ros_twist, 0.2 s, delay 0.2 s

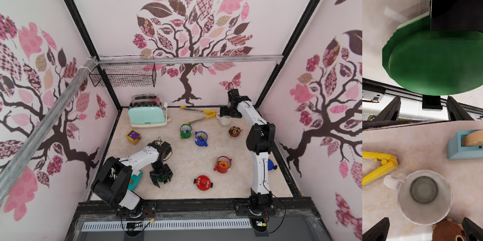R 545 -270 114, 39 -6 -92, -13 -99 1, 94. L 121 166 49, -35 -16 -92, 49 -87 -3, 58. Camera -139 68 879, 65 0 -76, -2 -100 -1

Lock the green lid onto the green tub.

right_twist: {linear: {x: 0.000, y: 0.000, z: 0.000}, angular: {x: 0.00, y: 0.00, z: 0.00}}
right_gripper: {position: 0.095}
left_twist: {linear: {x: -0.001, y: 0.002, z: 0.001}, angular: {x: 0.01, y: 0.01, z: 0.01}}
left_gripper: {position: 0.058}
